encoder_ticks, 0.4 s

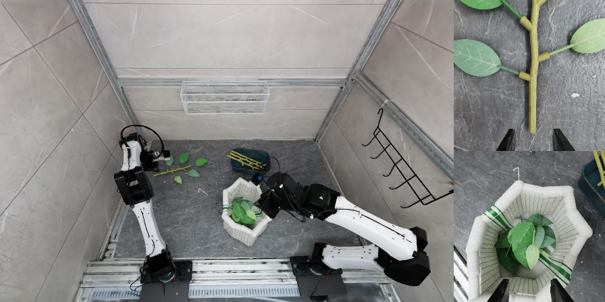R joints 56 67 71 -58 6 7, 183 -68 250, 42 43 -80, 73 -69 0, 37. L joints 20 141 133 -78 15 93, 481 432 74, 14 -23 -96, -96 -29 -7, 33. Camera -127 77 902, 65 -3 -76, -4 -100 1
2686,2807,2851,1391,2121,2129,37,2270,3653,3558,1159,2219,3110,33

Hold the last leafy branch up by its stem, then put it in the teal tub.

2686,2807,2851,1391,2121,2129,38,2269,3662,3505,1215,2212,3121,34
